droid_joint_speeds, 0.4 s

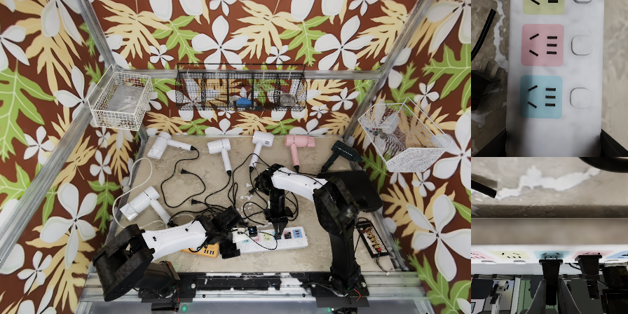R joints 38 119 86 -91 -18 27, 168 -101 69, -62 -7 -78, 10 -99 1, 13. L joints -53 79 35 -24 11 27, 142 61 27, 5 -41 -91, -99 -12 0, 78. Camera -108 68 887, 62 -1 -78, -1 -100 0

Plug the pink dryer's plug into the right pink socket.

[0.00, -0.01, 0.01, -0.05, -0.02, 0.00, 1.00, 0.00, 0.00, 0.01, -0.01, 0.00, 0.00, 0.28]
